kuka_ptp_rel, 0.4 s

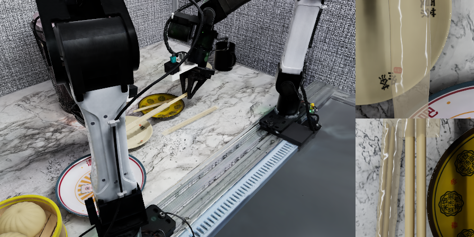R joints 29 89 54 -45 -20 -57, 229 -111 78, 0 38 -92, 100 -2 -1, 13. L joints -21 87 54 -52 14 68, 232 173 74, 0 -25 -97, -100 0 0, 14. Camera -282 464 516, 57 -60 -57, -72 -69 0

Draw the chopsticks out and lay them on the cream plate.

R: PTP_REL {A1 -2.57, A2 -1.44, A3 -1.00, A4 -2.31, A5 -0.83, A6 -5.80}
R: GRIP(0.0)
L: PTP_REL {A1 1.88, A2 -0.49, A3 -0.48, A4 -0.95, A5 0.27, A6 3.72}
L: GRIP(7.7)
